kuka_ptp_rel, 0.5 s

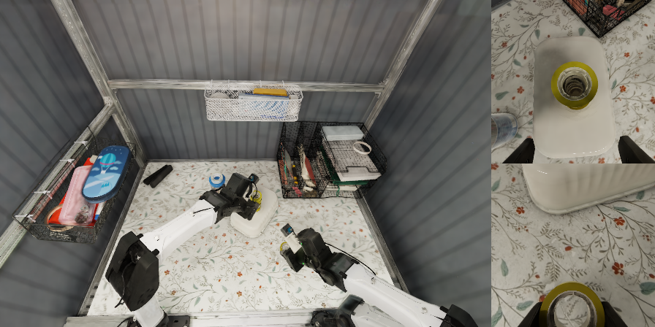R joints 34 60 25 -15 -1 -2, 222 -144 78, 50 38 -78, 60 -80 0, 46. L joints -39 102 82 -32 -2 0, 370 4 173, 49 -39 -78, -63 -78 -1, 71. Camera -53 37 871, 67 -3 -74, -3 -100 2

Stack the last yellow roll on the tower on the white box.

R: PTP_REL {A1 -0.58, A2 12.49, A3 15.58, A4 -3.32, A5 0.60, A6 0.07}
R: GRIP(0.0)
L: PTP_REL {A1 -0.18, A2 -7.93, A3 -8.18, A4 0.17, A5 -0.16, A6 -0.13}
L: GRIP(72.2)
